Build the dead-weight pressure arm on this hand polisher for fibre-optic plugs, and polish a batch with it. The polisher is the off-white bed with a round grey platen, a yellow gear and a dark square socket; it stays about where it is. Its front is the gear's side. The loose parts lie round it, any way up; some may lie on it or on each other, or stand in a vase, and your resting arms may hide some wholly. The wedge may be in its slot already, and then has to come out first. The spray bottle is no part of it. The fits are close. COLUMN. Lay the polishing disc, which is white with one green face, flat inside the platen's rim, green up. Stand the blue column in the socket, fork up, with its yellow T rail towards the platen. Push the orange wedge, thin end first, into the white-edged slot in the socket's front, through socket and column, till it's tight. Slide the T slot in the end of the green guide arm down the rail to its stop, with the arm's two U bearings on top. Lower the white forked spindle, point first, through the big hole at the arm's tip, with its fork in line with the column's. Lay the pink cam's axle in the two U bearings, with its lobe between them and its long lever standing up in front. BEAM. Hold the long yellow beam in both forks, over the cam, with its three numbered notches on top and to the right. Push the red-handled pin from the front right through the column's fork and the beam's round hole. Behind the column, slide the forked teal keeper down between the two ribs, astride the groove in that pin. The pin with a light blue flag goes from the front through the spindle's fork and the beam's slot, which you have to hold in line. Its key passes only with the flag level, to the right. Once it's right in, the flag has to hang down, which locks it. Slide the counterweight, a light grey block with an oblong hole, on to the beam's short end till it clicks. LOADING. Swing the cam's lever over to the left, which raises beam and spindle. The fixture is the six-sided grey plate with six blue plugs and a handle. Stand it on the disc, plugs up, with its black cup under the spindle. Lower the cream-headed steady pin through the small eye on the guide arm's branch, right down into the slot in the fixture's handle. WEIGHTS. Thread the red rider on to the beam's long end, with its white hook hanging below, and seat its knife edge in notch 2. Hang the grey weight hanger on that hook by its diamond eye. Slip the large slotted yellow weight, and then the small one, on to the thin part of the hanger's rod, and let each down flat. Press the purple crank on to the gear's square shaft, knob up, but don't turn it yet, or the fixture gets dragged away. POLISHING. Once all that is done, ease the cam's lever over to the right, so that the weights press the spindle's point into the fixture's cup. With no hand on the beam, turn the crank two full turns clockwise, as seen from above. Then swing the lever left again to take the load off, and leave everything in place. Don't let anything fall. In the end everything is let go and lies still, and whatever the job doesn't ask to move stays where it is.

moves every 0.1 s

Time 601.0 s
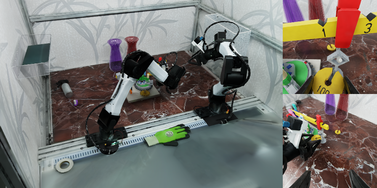C537 R567658552423549541548500588060 L524690558465529589593499537047

L499498500
L499498500
L499498500
L500497500
L500497500
L500498502
L500498503
L501497504
L501497505
L502496505
L503496506
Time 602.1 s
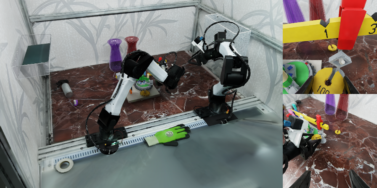C537 R567658552423549541548500588060 L523690558465529589593499537047

L504495506
L505495507
L506495508
L506496509
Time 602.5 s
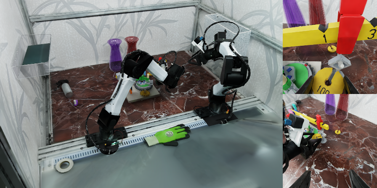C537 R567658552423549541548500588060 L523689559465529589593499537047

L506497509
L505500509
L505502509
L505504509
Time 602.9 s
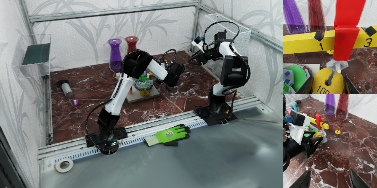C537 R567658552423549541548500588060 L523688561465528589593498537047

L506504509
L506504509
L506504509
L505504509
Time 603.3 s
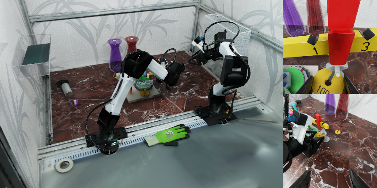C537 R567658552423549541548500588060 L524688562465528589593498537047

L505505510
L505505510
L505505508
L505505506
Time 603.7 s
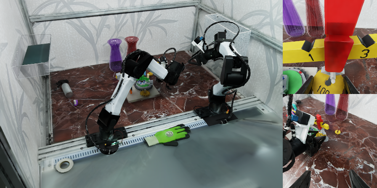C537 R567658552423549541548500588060 L524688564465528589593498537047

L505505505
L505505504
L505505504
L505505504
